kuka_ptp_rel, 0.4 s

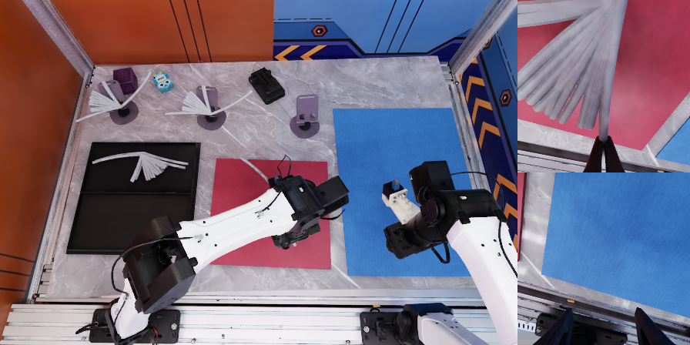R joints 3 70 51 -72 1 -16, 177 -293 111, 0 0 -100, 35 -94 -1, 58. L joints -61 121 100 -68 -2 -81, 204 -49 77, 3 0 -100, 33 -94 1, 4. Camera 18 4 863, 40 3 -92, 1 -100 -2

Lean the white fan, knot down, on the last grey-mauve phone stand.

R: GRIP(58.1)
L: PTP_REL {A1 1.48, A2 6.47, A3 12.54, A4 -7.20, A5 -8.83, A6 14.92}
L: GRIP(0.0)
